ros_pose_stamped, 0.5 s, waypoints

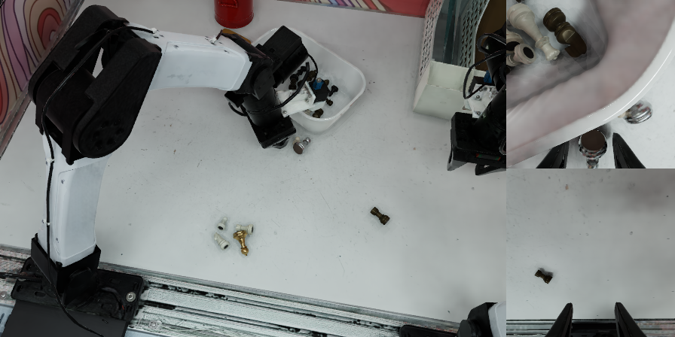R 268 -270 127, -1 0 -100, -1 -100 0, 39. L 345 35 24, 16 -25 -95, -85 -52 -1, 43. Camera -121 3 717, 48 8 -87, 17 -98 1
right_pose: {position: {x: 0.2685, y: -0.2704, z: 0.1272}, orientation: {x: 1.000, y: -0.006, z: -0.006, w: 0.001}}
right_gripper: {position: 0.0392}
left_pose: {position: {x: 0.3452, y: 0.0350, z: 0.0235}, orientation: {x: 0.862, y: -0.484, z: 0.133, w: 0.069}}
left_gripper: {position: 0.0433}

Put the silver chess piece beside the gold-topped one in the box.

right_pose: {position: {x: 0.2685, y: -0.2703, z: 0.1272}, orientation: {x: 1.000, y: -0.006, z: -0.006, w: 0.001}}
right_gripper: {position: 0.0400}
left_pose: {position: {x: 0.3436, y: 0.0368, z: 0.0131}, orientation: {x: 0.868, y: -0.477, z: 0.123, w: 0.068}}
left_gripper: {position: 0.0000}
